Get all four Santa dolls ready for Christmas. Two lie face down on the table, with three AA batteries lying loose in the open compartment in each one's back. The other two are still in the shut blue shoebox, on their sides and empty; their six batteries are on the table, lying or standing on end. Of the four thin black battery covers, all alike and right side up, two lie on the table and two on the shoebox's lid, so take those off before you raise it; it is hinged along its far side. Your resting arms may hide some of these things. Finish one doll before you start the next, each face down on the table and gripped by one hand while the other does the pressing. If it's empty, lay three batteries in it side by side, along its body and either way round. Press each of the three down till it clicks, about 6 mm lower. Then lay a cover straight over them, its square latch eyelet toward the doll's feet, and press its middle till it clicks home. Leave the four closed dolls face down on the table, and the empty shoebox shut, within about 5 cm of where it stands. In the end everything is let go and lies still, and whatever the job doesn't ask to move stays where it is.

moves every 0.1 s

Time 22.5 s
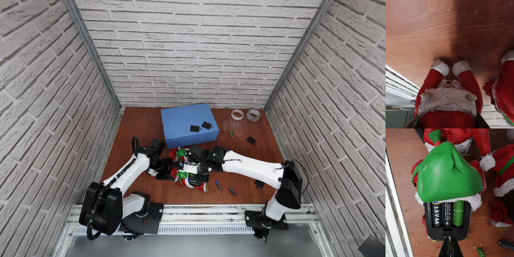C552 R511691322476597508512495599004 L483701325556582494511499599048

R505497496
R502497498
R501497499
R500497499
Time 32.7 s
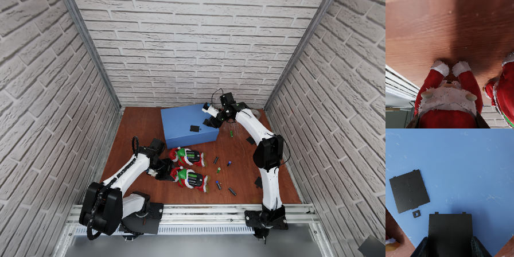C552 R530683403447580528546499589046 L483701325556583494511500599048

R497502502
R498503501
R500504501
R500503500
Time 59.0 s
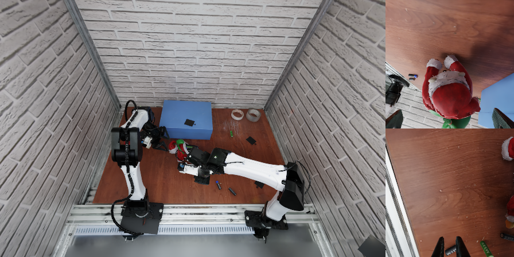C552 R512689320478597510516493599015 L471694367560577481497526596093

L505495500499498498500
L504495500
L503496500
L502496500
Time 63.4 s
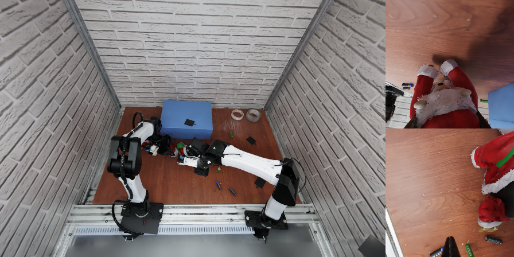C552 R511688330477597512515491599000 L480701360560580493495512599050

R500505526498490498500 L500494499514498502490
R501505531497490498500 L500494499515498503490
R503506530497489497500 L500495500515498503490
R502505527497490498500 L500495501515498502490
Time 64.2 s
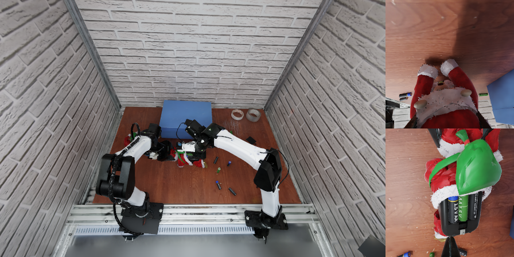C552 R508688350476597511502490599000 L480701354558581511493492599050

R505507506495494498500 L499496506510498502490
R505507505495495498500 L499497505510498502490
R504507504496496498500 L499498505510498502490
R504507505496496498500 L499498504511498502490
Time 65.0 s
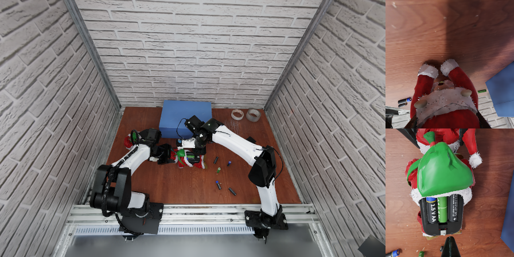C552 R508688354477597509497490599000 L481702352557579520492481598050

R504507498496498499500 L498499506509498503490
R505508497496498499500 L498498507507498503490
R505508497496499499500 L498498508505499502490
R504508498496499499500 L497498509505499502490
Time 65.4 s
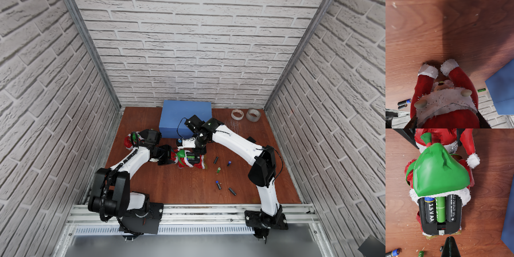C552 R508688355477597508496491600000 L481702351557579522492478597049

R504507498497499499500 L497498509505499502490
R502506497 L497498509505499502490
R501503497 L498498509505499502490
R501502498 L498498508505499502490
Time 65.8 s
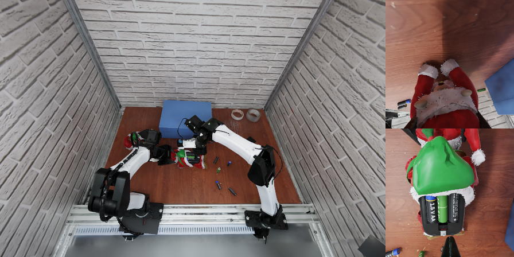C552 R509689354477597505495494600000 L481702351557579523492477597049

R501501498 L498498508504499501490
L498498506503499501490
L498498505
R499498500 L499499503
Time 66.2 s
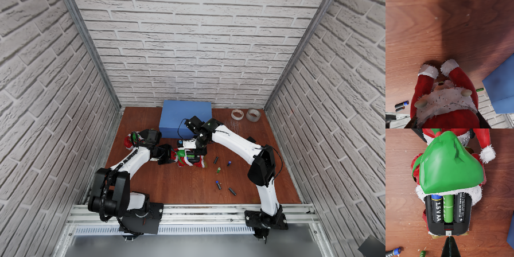C552 R509690354478597504495494600000 L481702353556579525492475596049

R499498501 L499499501
R499498501
R499498501
R499498501
R500498501
R500498501
R500498501
R500498500
hold
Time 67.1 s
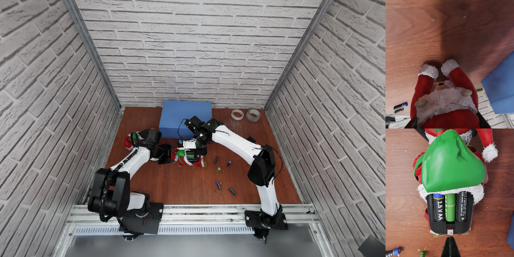C552 R509690354478597504495494600000 L480702353555579526492474596049

R495500498500500504507
R491501496500500509507
R486501494500500513506
R481495494502500518500
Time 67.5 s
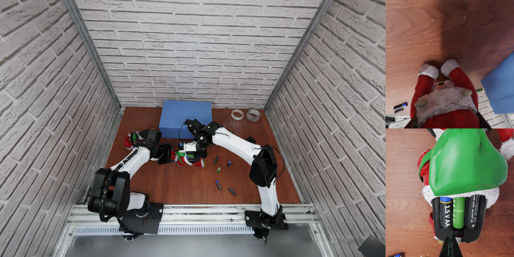C552 R509695351475597502495497600003 L480702353555579526492474596049

R476489497503500521500
R475488498503500522500
R476492500503500517500
R478498500502500513500
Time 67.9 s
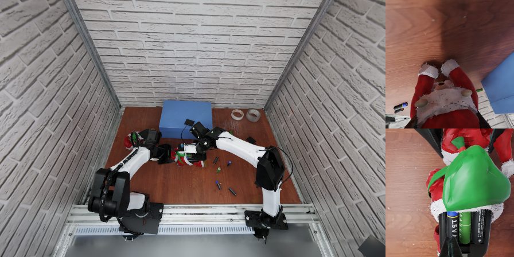C552 R505695350461592502496496600003 L480702353555579526492474596049

R483497502502500509500
R487495501502500507500
R490497500501500505500
R491501500501500504500
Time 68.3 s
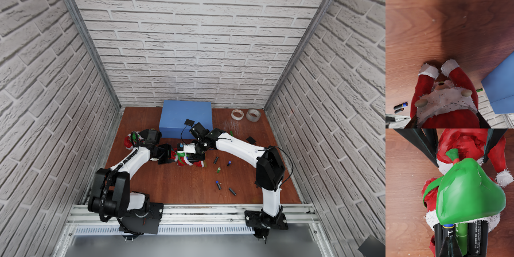C552 R503696350457590504496494600003 L480702353555579526492474596049

R492504499500500503500
R492505499
R493508499
R495511499500500500500
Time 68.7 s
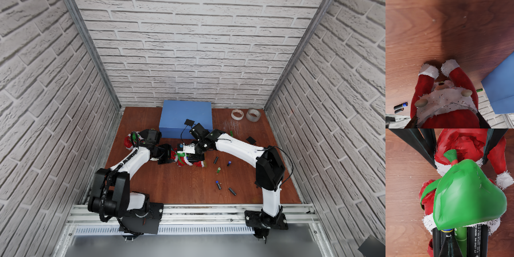C552 R503698351456590504496493600003 L480702353555579526492474596049

R497525501499500497500
R499538502498501495500
R499538502498501495500
R501550503498501492500
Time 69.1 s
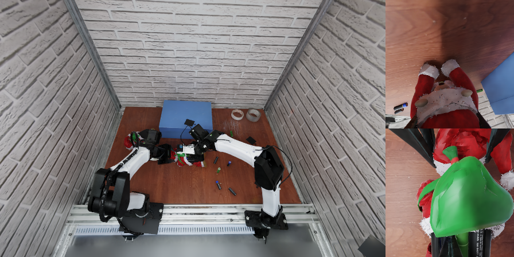C552 R502699351456590504496493600003 L480702353555580526492474596049

R504561505498502490500
R504562504498502489500 L502499500
R505561503497502489500 L503499500
R507561502497502489500 L504498500
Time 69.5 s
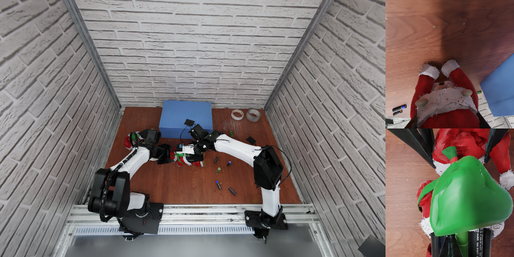C552 R501700352455589504496493600003 L479702353553580527490474596049

R505538499498501492500 L504498499
R503515497498501496500 L504498499
R504494496498501498500 L504498499
R505473495499500500500 L504498500
R506469496 L504498500
R505466497 L503499500
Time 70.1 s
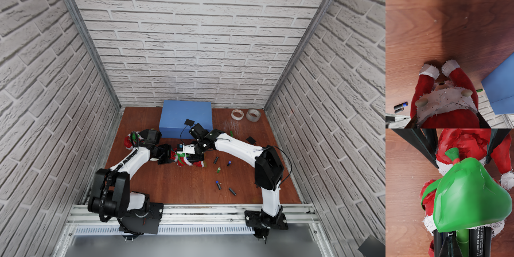C552 R503697350457590502496495600003 L480702353555579526492475596049

R501472503
R499481507 L498500502
R498490511 L498500502
R497497513 L498500502
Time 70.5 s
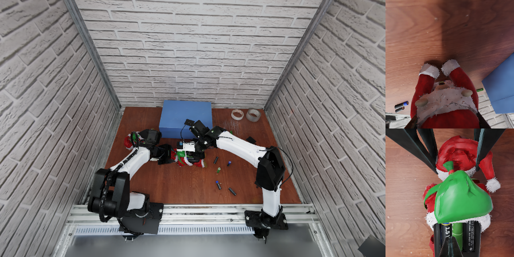C552 R502692351456590504496494600003 L481701353556579525492475596049

R498504512 L498500502
R497510508 L498500502
R495514504 L499500502
R492515502 L499500502
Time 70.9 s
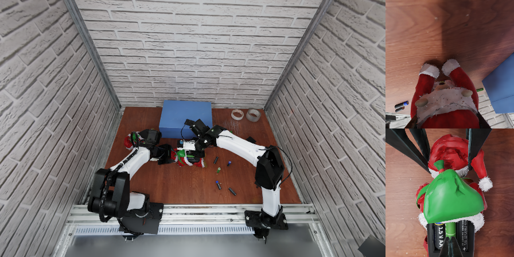C552 R502693353455589504496493600003 L481701353556579525492475596049

R492517502 L499500502
R494519502 L499500502
R497520503 L499500502
R498520503499500499500 L499500502
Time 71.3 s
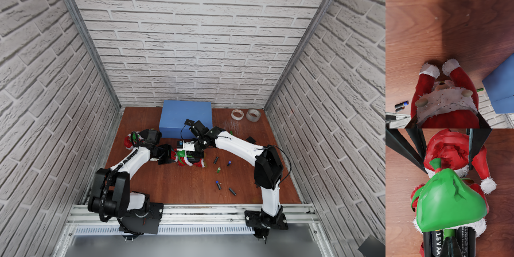C552 R502696353455589504496493600003 L481701353556579525492475596049

R500531504499500496500
R500543506498501494500
R501539505499501494500
R503550507499501492500
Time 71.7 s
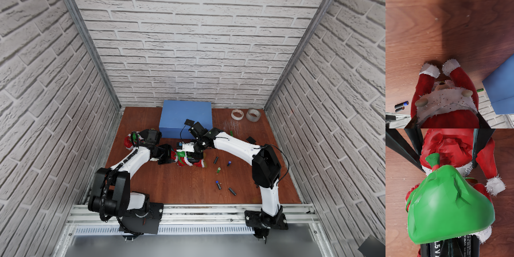C552 R501699354456590504496494600003 L481702353556579525492475597049

R505562508499502490500
R505563508498502490500
R507562507498502490500
R509561505497502489500 L502498500
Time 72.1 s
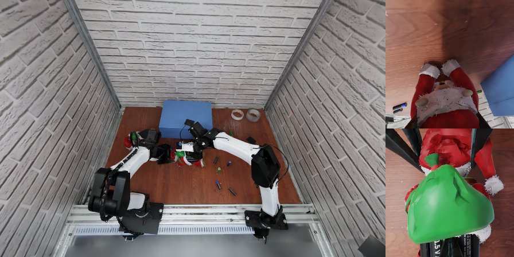C552 R500699354455589504496493600003 L480702353554580526490476596049

R507539501498501492500 L502498500
R505516498498500496500 L502498500
R506494498499500498500 L502498500
R507473497499500500500 L502498500
R507470497 L502499500
R505467498
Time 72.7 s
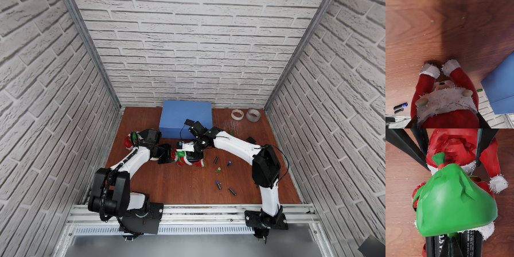C552 R502697353457590502496496600003 L480701353555579526492474596049

R502473504
R501480508
R500489512
R499495514
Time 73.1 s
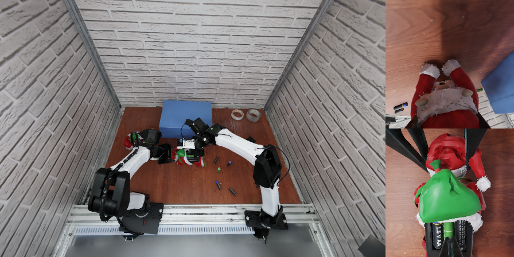C552 R502692355456590504496494600003 L480701353555579526492474596049

R498502511
R497509507
R494514503
R492516502
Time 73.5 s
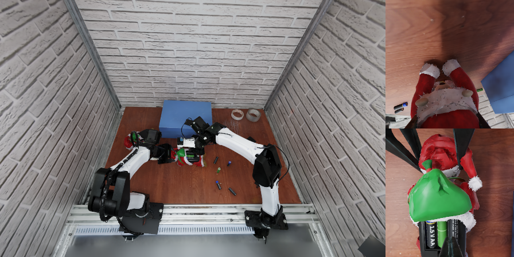C552 R502692357455589504497493600003 L480701353555579526492474596049

R493518502
R494519502
R496520503
R497520503499500498500
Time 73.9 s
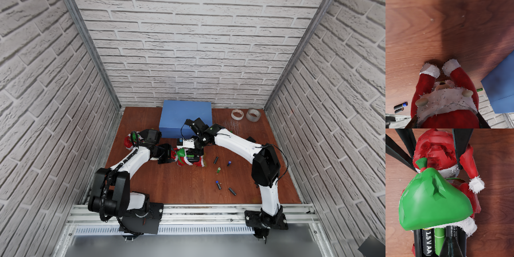C552 R502696357455589505497493600003 L480701353555579526492474596049

R499532504498500496500
R501544506498501494500
R501540506499501495500
R503550506499501492500
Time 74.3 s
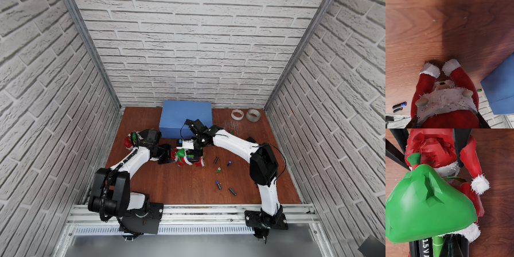C552 R501699358455589504497494600003 L480702353555579526490475596049

R505563507498501490500
R506563506498501489500
R507562505497501489500
R508561504497502489500 L502498500502503501490
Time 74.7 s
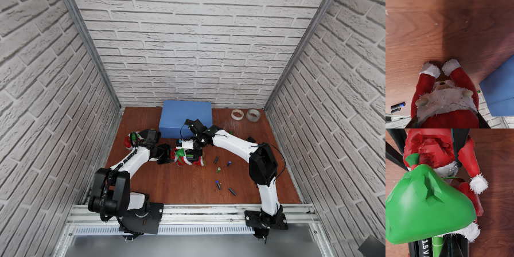C552 R500699358455589504496493600003 L479702353555580526488476596049

R508539503497502492500 L502498499502503501490
R507516501498501496500 L502498499502503500490
R507495499498501498500 L502498500502503500490
R506474495499500500500 L502499499502503500490
R506471496 L502499499
R505468497
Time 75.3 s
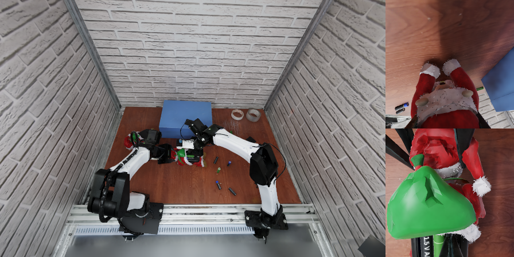C552 R502697357456590502496496600003 L481701353556579527494472596048

R508472496502500496500 L498502499497497500490
R510478494502500492500 L497502500497496500490
R512483493502500489500 L497502500497496500490
R511488496502500491500 L498502500497496500490
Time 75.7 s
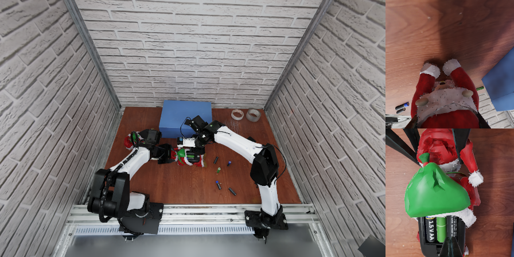C552 R504691356462592503497495600003 L481701353556579527494472596048

R510493495502500491500 L498502500497497500490
R510496495502500491500 L498502500498497500490
R510495495502500490500 L498502500
R509494496502500490500 L499502500
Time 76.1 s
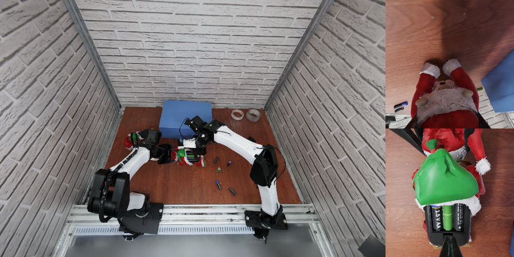C552 R507690354469595504496495600003 L481701353556579526492474596048

R509496496502500490500
R507500498501501492500
R505503499500501493500
R502503500500500495500
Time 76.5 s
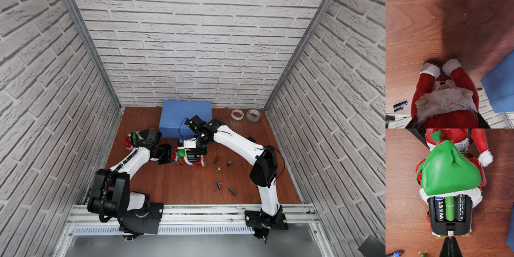C552 R509688354474596505496494600003 L481701353556579526491474596048

R500504501501500497500
R500505500
R499505500
R499505500
